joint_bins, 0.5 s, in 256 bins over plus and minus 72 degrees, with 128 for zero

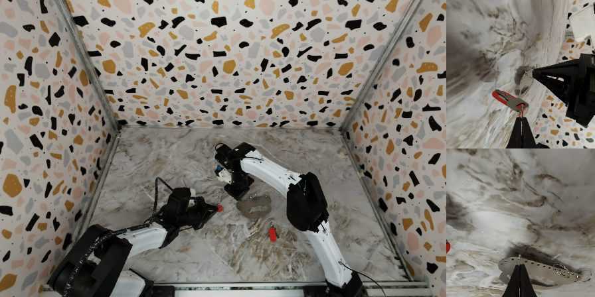R joints 41 137 122 -80 -1 -5, 333 -10 46, -7 -5 -100, 72 -70 -1, 2. L joints -28 80 23 22 26 -78, 269 82 73, 45 -73 -51, 35 -39 86, 2. Camera -115 75 875, 64 -2 -77, -1 -100 2

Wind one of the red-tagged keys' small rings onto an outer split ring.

128 128 127 129 128 128 0 127 128 128 128 127 128 0
